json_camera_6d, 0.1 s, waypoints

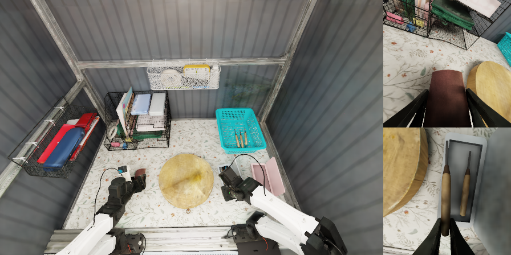R 191 323 818, -1 36 93, 96 -24 11, 14. L -284 267 858, 12 -29 95, 93 -29 -21, 66. Camera 899, -3 -65 -76
{"right": {"position": [0.191, 0.323, 0.818], "rotation": [-0.267, -0.899, 0.348, 0.963, -0.244, 0.111], "gripper": 0.014}, "left": {"position": [-0.284, 0.267, 0.858], "rotation": [-0.334, -0.911, -0.241, 0.935, -0.288, -0.208], "gripper": 0.066}}

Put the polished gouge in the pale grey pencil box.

{"right": {"position": [0.200, 0.314, 0.825], "rotation": [-0.211, -0.925, 0.315, 0.977, -0.207, 0.044], "gripper": 0.000}, "left": {"position": [-0.284, 0.267, 0.858], "rotation": [-0.335, -0.909, -0.247, 0.935, -0.287, -0.209], "gripper": 0.050}}
